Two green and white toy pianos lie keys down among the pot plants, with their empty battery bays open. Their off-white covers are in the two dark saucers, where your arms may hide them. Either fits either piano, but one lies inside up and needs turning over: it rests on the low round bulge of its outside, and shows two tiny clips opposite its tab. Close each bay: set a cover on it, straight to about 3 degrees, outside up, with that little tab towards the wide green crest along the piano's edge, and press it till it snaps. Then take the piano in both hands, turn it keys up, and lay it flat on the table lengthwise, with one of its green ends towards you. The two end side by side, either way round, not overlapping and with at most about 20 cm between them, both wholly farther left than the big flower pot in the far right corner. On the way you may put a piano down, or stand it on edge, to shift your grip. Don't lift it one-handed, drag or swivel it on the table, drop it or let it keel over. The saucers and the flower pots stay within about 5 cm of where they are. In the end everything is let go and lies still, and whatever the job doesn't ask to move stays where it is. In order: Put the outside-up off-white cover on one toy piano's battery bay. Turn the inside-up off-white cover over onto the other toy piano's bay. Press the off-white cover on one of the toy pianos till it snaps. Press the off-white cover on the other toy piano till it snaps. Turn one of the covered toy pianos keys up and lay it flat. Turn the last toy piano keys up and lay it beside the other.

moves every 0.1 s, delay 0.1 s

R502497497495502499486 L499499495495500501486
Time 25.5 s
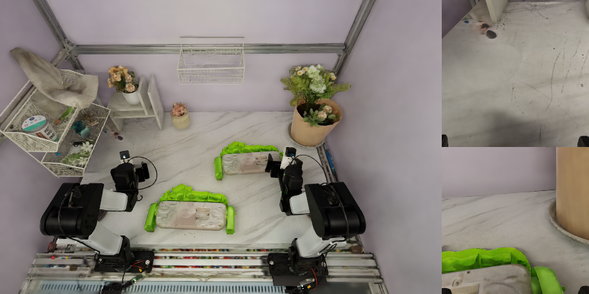C554 R563697383504522597600504495091 L402708378468542585595512530091

R505494494489504499486 L499497491490500501486
R514491474476508498493 L494488472480500501492
R522490457465511497500 L489478457472501501500
R529501437456512498500 L483476441468501498500
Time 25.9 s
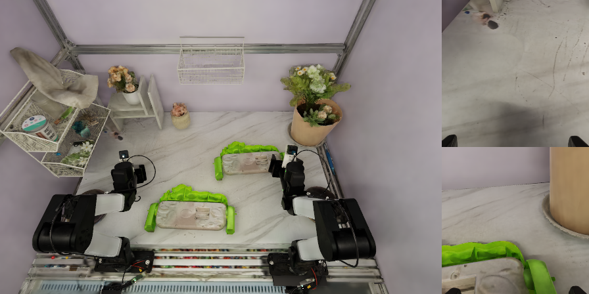C554 R565692379507531595600502492077 L401705374468549581595515529078

R534519422448512500500 L481486428464502496500
R539533408442512503500 L483501419462504492500
R539530400443511506500 L487505417463506488500
R535522398447510511500 L489498422471506485500
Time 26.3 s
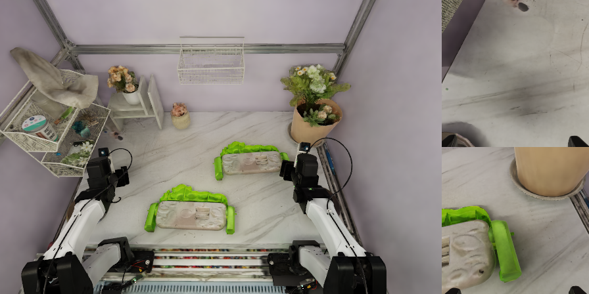C554 R576688364519561577598496479077 L391692357466566567594518529077

R529518401450509515500 L491489428478506482500
R526514415458511518500 L483482437487500482500
R525508429465514520500 L476477445494494483500
R518502453475512517500 L482481462497494486500
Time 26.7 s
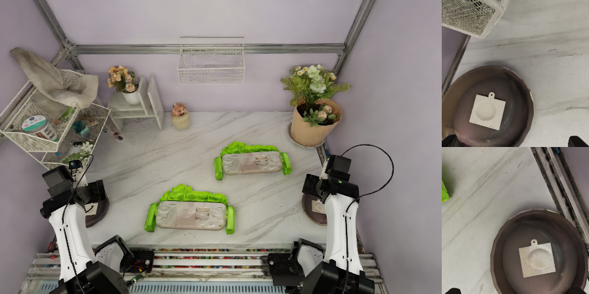C554 R592691339522589540592495461077 L379686335471581551593510537077

R511498473483508514500 L491486477499497489500
R500497487491502510500 L504492492500503493500
R495496493495499506500 L507496498501504495500
R493496494498498504500 L508494500502504498500
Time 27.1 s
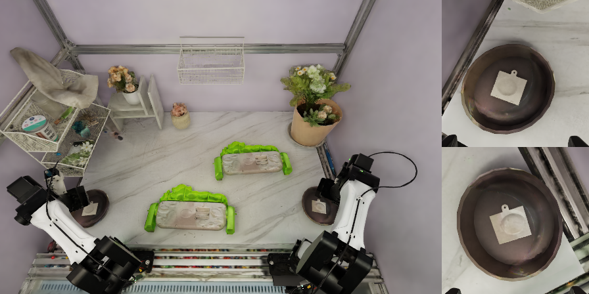C554 R598692330513597520587498451077 L373684326476585546590501544077

R494495496499498503500 L506493502502503499500
R496495498 L504492501502503500500
R497494499 L503492501
R498495499 L502493501
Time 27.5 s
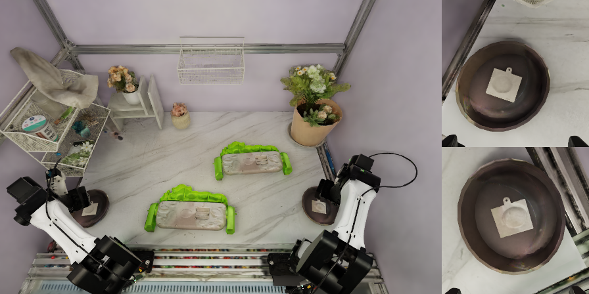C554 R597691330512597519588499452077 L374683326478585547591500542077

R498497499 L501495501
L501498501
hold
hold
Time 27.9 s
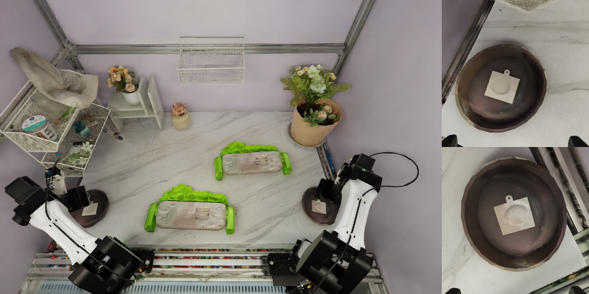C554 R597690329510598519588500453077 L375682327479585549591500541077

hold
hold
R504505506498495499500 L492506502498507505500
R507511510496490499500 L484512505496516509500
R511526518492484500500 L474534505492520509500
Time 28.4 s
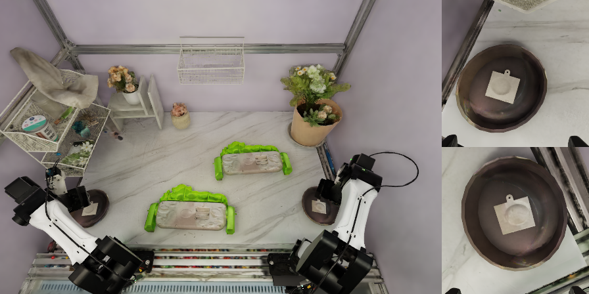C554 R597691330509598518589500455077 L374682327478585549593503537077

R515538524489480500500 L467554505490521507500
R515547525489481501500 L472573503488518500500
R512550524489482502500 L479578503489515495500
R506543513492487502500 L491563504492511495500
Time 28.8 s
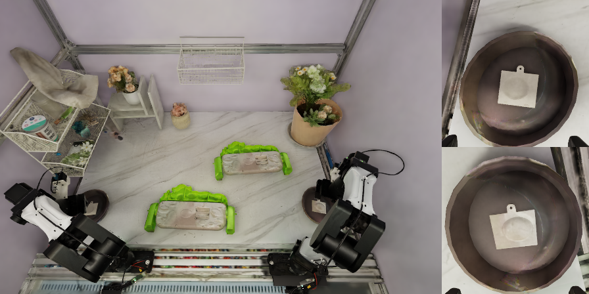C554 R600704335502600506595500469077 L367699327488590541598503521077

R501537503493491501500 L500550505495509496500
R499522498496495500500 L503530503497506499500
R497515496497497500500 L503517502499503500500
R497510496497498500500 L503510501
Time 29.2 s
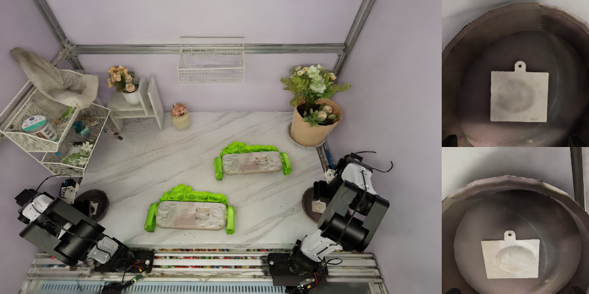C554 R602712337499600501597501476077 L365712328495593537599500514077

R496509495497498500500 L505509499
R495509494496498500500 L507510498498501498500
R495509493496498500500 L508510497498501498500
R496507494496499500500 L507508498498501498500
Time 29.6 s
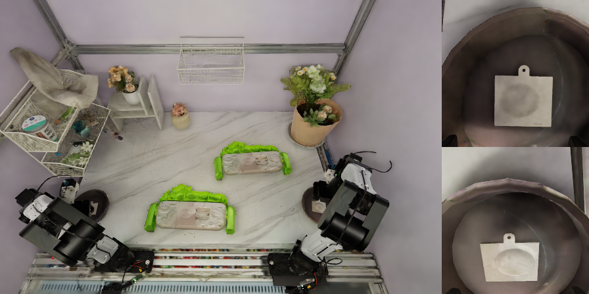C554 R601713337500600501597500478077 L365713328495593538599500513077

R498505496 L504506498
R499502498 L501503499
L500502499
L500502499
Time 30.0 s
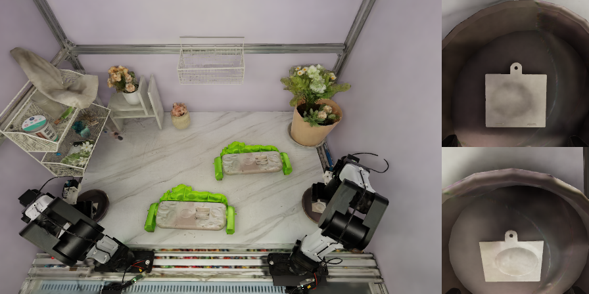C554 R601715336500600498598500478077 L366714328496593537599499513077

hold
hold
hold
hold
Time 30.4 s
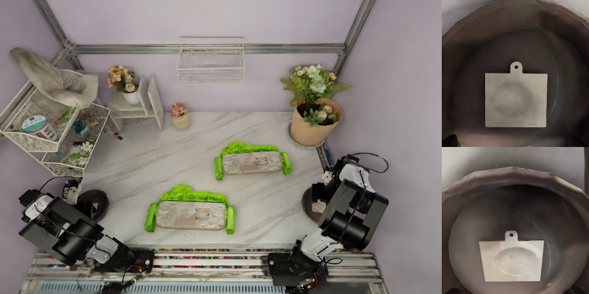C554 R601715336500600498598499478077 L366715328496593536599499513077

R499505500 L500505501
R499511499 L501509503
R498515499 L501513504
R499517500 L499513506
R501515502 L497511506
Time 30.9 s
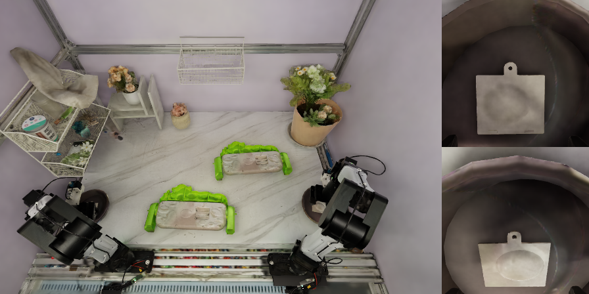C554 R600718335499600497598500479077 L367718328497593536599499511077

R502513504 L496509506
R503510504502501499490 L495506505501498501490
R502508504502501500490 L496505504501498500490
R502507504502500500495 L496505504501498500494
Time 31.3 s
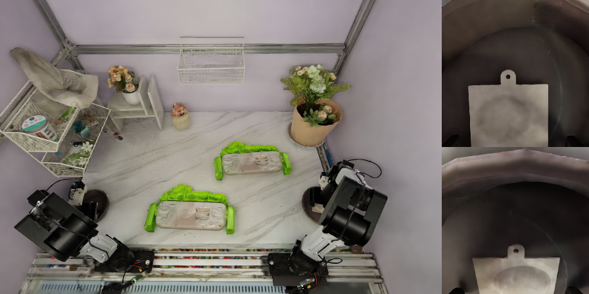C554 R600722335500600497598500478068 L367722330497593536599499510068

R502507503 L497505504
R501506503 L499503503
R500505501 L499502502
R500505501501501500493 L500502501500498499494
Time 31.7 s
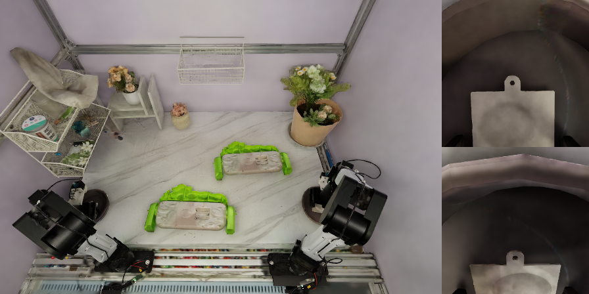C554 R600723335500600498598500478068 L366723331496593536600500510068

R500505501501501500493 L501502500500498499494
R500505501501500500472 L501502500500497499472
R500505500500500500476 L501502500500497499475
R500505500500500501485 L501502499500497499485
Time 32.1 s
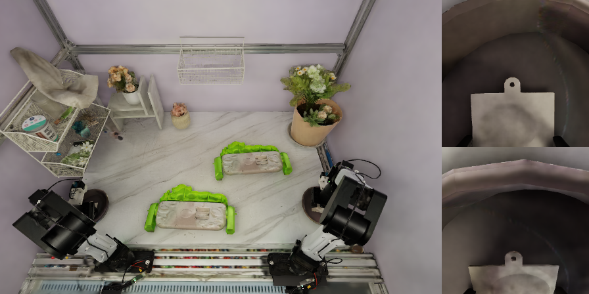C554 R600723335500600499598500478053 L366723331496593537600500510054

R500505499500500501485 L501502499499498499485
R500505499500500501485 L502502498499499499485
R500505500 L501502498
R500505500 L502502498
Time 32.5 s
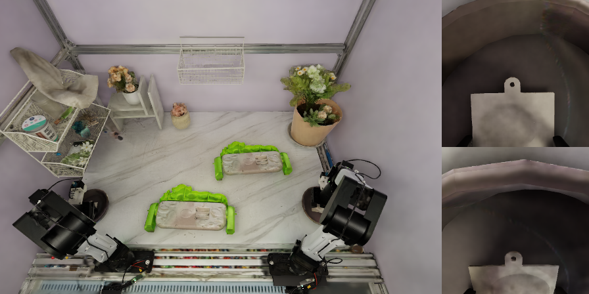C554 R600723335500600499598500478053 L366723331495593537599500511053

R500505499 L502502498
R500505499 L502502498
R500505499 L502501498
R500505500 L502501498
R500505500 L502502498
R500505499 L501501498
R500505499 L502501498
R500505499 L501501498
R500505500 L502501498
R500505500 L502501498
R500505500 L502501498
R500494499 L502491494
R500484499 L502480490
R499474498 L503469488501498499490
R498464499499501501490 L501459489504497500490
R485456495498505502490 L506449502514488499490
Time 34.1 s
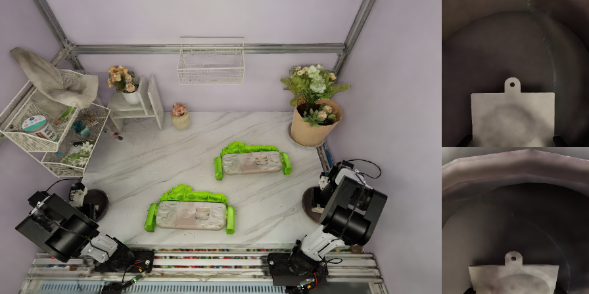C554 R599720335499600497598500478053 L369720326499594533599496515053

R470453489496510503490 L515442513523479496490
R447455487496509503490 L530436524531476494490
R434457487497508502490 L541436530536476492490
R426460491498505501490 L547435536538479489490
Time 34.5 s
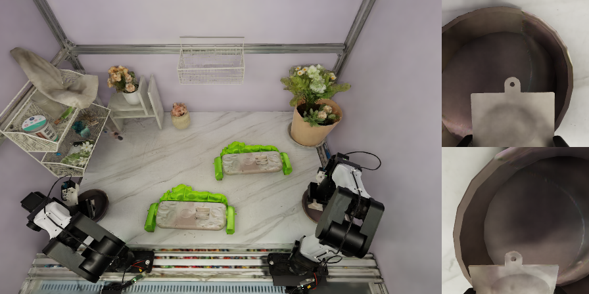C554 R586709334499600496597500476053 L376704328489585551593491535053

R425463491499506501490 L547433540540482487490
R424466492499506501490 L547430543541485481490
R424467493500508501490 L547427545543487477490
R423469494500507501490 L552422546544492470490
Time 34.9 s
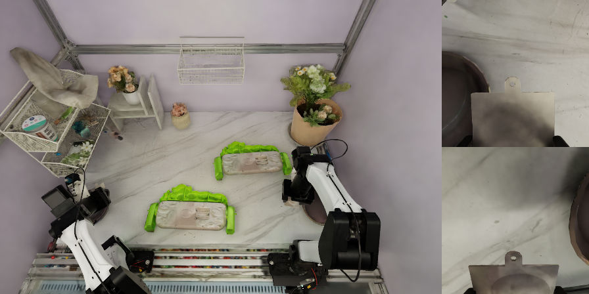C554 R564702333500600495598499482053 L392690338489567573587471539053

R424470493500507501490 L555418545544495465490
R425473493499506500490 L559416541541501459490
R425476492498505499490 L562413538539505455490
R426477492498504499490 L561413534534511452490
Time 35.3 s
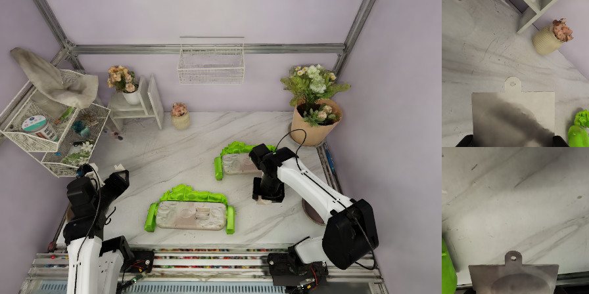C554 R533695331500600496599499488053 L417675351515538591567428519053

R428478492498503499490 L562412530531515451490
R432480493498503499490 L559413526527520451490
R435482493498502498490 L558412522526524452490
R438485495499501499490 L556411515524528454490
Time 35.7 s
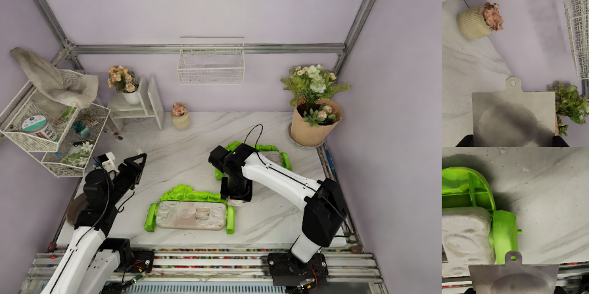C554 R507691330500600494600499492053 L436665362541515590528404503053

R441488495499500500490 L554411509523532456490
R447494498500499501490 L544419506521531461490
R451499500501499502490 L535425506520529465490
R474507497500499499490 L522432502520522475490
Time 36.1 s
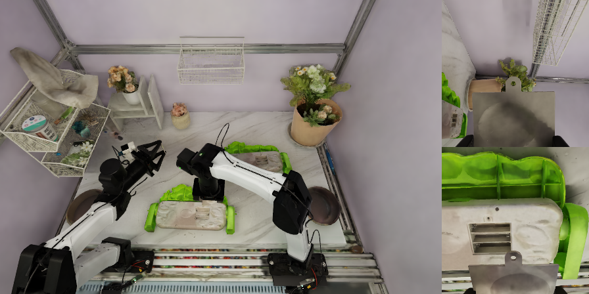C554 R486692329499600495600501495053 L450662371562497578489401505053

R492512494498500497490 L513439499520516482490
R503506495498501497490 L506441492521510489490
R504501498 L504446490520507494490
R502498499 L502451491519504497490
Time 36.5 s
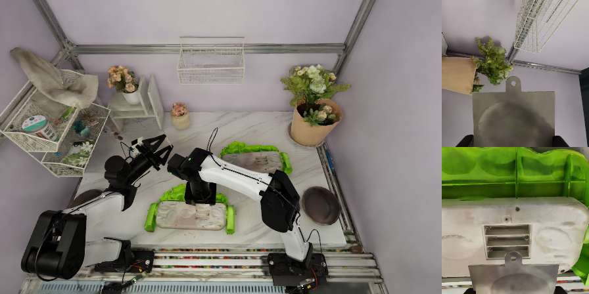C554 R484695328502600493600498496053 L453658372568486571475403505053

R502497500 L501455493518503498490
R502497500 L500457493517502498490
R502497500 L500458494517502499490
R502497500 L499464494515502499490
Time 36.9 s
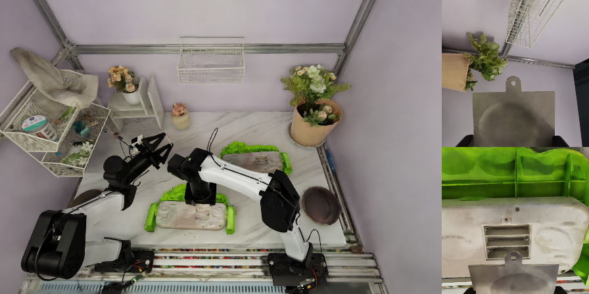C554 R484695328501600493600498496053 L454654372569482570474404501053

R502497500 L499475494511501500490
R501497500 L499486495507500500490
R501497500 L500494497503500500490
R500497500
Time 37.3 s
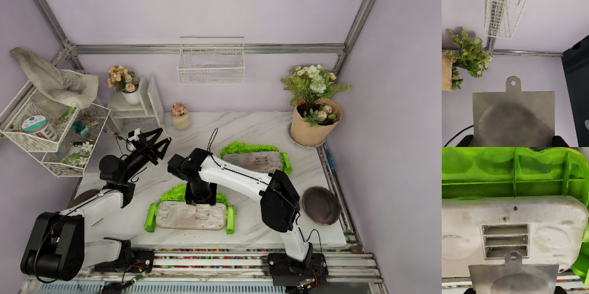C554 R484695327502600493600498496053 L454646371570474566473404491053

R499498501
R499498501 L500502501
L500502501
L500502501
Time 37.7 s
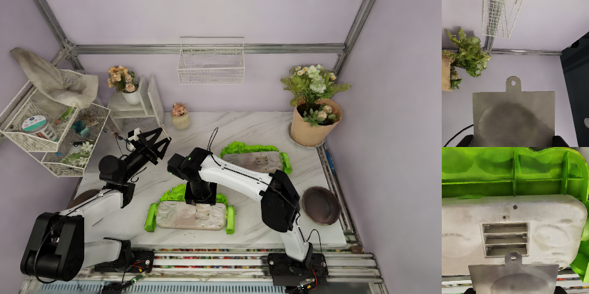C554 R484695327502600493600498495053 L454646370570473566473404490053

L500502501
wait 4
R494509501502500502490
R489517501503500504490
R488526500502500504490
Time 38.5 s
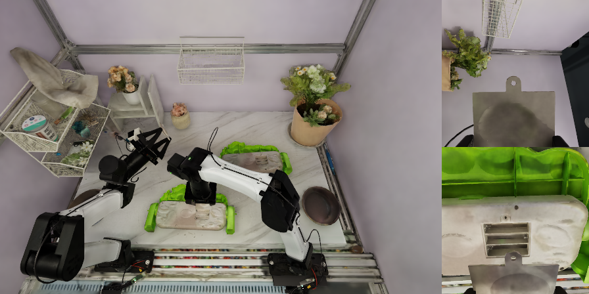C554 R483696328501600494600499495053 L454646370570473566473404490053

R489529497502499503490
R492529494501499501490
R496529491500498499490
R498522493
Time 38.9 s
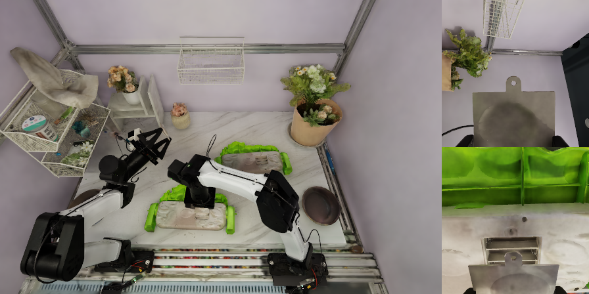C554 R483703327501600494600499495053 L454646370570473566473404490053

R498513495
R497506498
R497504498
R498504497
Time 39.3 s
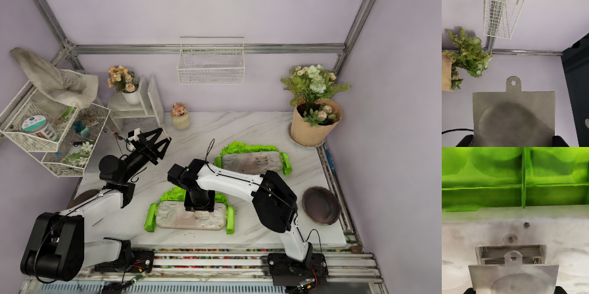C554 R482706326502600493600498496053 L454646371570474566473404490053

R499504497
R500504497
R500502499
hold
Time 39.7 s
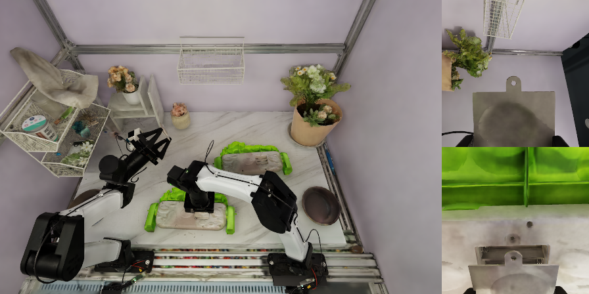C554 R482708325502600493600498496053 L454646371570474566473404490053

hold
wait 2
R500502500
R498504501501500501490
R499506501
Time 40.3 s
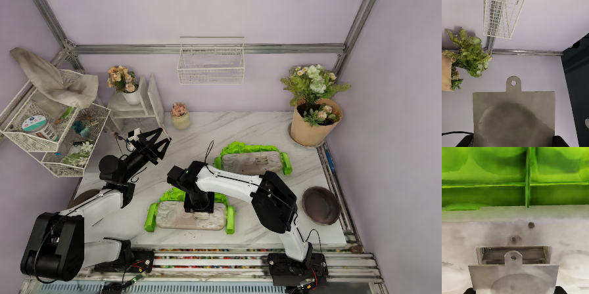C554 R482708325501600494600498496053 L454646371570474566473404490053

R499507500
R499506500
R499505500
R500505500
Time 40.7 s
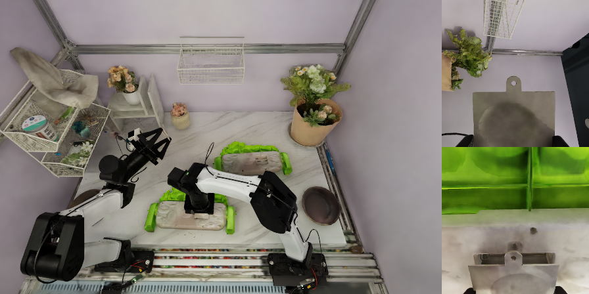C554 R482710325501600494600499496053 L454646371570474566473404490053

R500505500
R501504500500500500490
R500504501
R501503501500500500514
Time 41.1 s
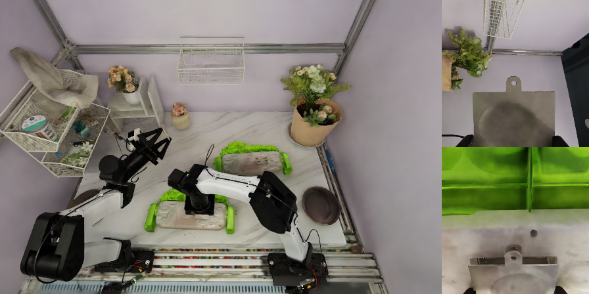C554 R482711325501600494600499497053 L454646371570474566473404490053

R501503501500500499509
R504502500499500498514
R506501498498500497506
R505495499
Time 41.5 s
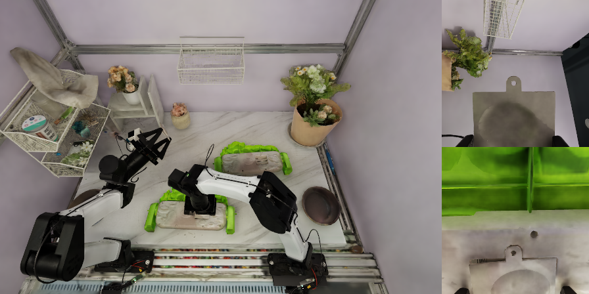C554 R482711325501600494600499497069 L454646371570474566473404490053

R503489500499500498500
R501485502
R498484504500500501500
R499487503
